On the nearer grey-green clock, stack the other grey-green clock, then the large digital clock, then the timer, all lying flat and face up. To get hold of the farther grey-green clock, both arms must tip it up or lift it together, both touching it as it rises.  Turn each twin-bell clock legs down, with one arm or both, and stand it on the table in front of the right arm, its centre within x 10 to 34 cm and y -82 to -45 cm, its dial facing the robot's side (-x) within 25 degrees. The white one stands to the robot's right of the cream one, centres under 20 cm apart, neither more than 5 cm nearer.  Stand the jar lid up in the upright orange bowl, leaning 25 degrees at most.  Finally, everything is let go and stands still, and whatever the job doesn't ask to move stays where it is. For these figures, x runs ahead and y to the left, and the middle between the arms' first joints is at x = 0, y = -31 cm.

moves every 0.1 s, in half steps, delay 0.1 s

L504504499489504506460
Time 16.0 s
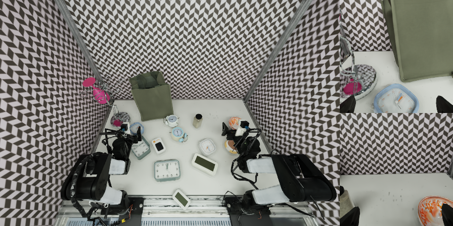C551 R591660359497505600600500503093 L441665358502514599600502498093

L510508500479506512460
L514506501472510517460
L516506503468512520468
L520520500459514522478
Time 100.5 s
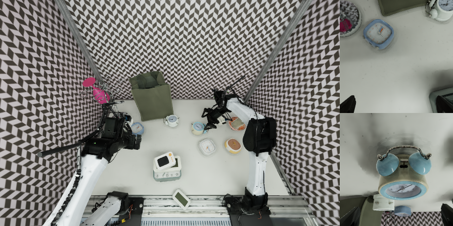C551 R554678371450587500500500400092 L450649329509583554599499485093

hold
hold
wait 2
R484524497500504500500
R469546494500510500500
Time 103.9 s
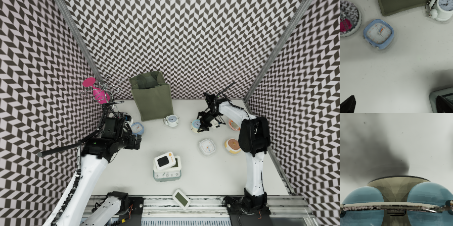C551 R545685370452588500495497400083 L450649329509583554599499485093

R493458505507500505490
R493460505507500505490
R493466503507500505490
R496476501505500505490
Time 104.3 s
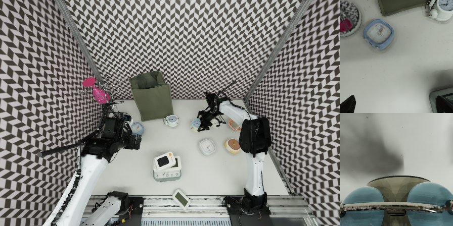C551 R544680370452588502495499400083 L450649329509583554599499485093

R496492499
R498504500
R498512500
R500512500
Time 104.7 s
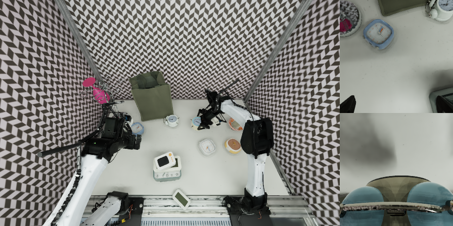C551 R544678370450587503495501400083 L450649329509583554599499485093

R500512498
R500512498
R501512496
R503512496
R501512496
R500510498
R500508500
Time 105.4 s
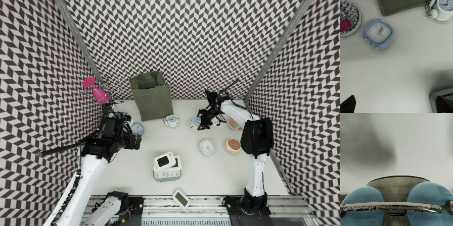C551 R544678370450587502495500400083 L450649329509583554599499485093

R500506502
R500506502
R500506502
R500506502
R500506502
R500506500
R500504500
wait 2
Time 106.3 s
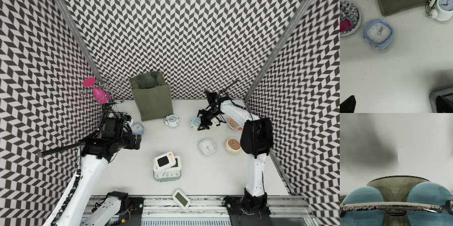C551 R544679370450587502495500400083 L450649329509583554599499485093

hold
R509488483508490489490
R519476467516480479490
R526462452524470470490
R532434449535466466490
R538414454541462465490
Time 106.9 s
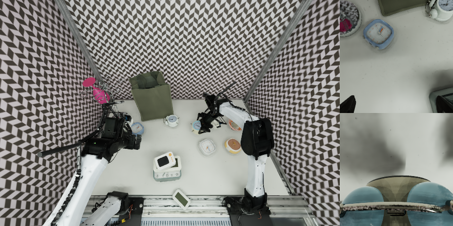C551 R545681363459591500505503400083 L450649329509583554599499485093

R541414455544462464490
R546430454540462461490
R547444450537462458490
R548456452537464456490
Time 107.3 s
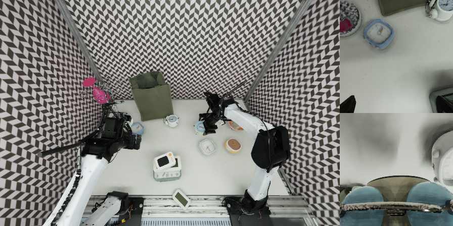C551 R548671356469595509522516404083 L450649329509583554599499485093

R548460454539464457490
R549464459541464457490
R547464467543464459490
R546466472545464460490
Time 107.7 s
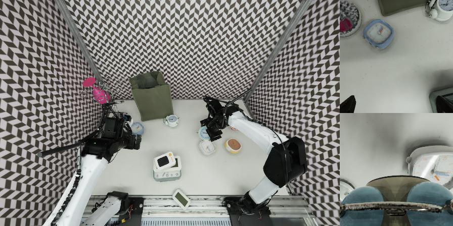C551 R552669345483597516542521412083 L450649329509583554599499485093

R546468474545464460490
R545468476547464458490
R545466478547464458490
R545464480549464459490
